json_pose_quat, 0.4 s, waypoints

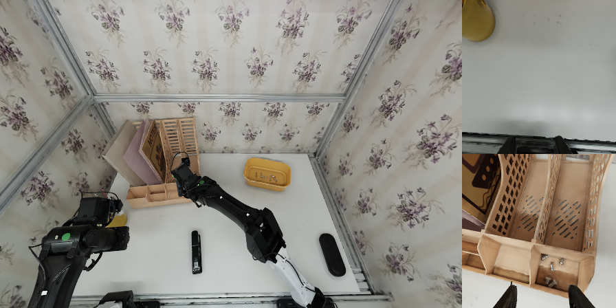R 439 144 152, 63 32 -71, 33 -93 -12, 40. L 181 314 211, 33 3 -94, 7 -100 -1, 28. Camera -63 -26 883, 68 -3 -73, -2 -100 2
{"right": {"position": [0.439, 0.144, 0.152], "rotation": [0.120, -0.915, -0.136, -0.361], "gripper": 0.040}, "left": {"position": [0.181, 0.314, 0.211], "rotation": [0.010, -0.985, -0.035, -0.169], "gripper": 0.028}}

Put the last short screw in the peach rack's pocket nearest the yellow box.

{"right": {"position": [0.439, 0.146, 0.161], "rotation": [0.125, -0.912, -0.131, -0.368]}}
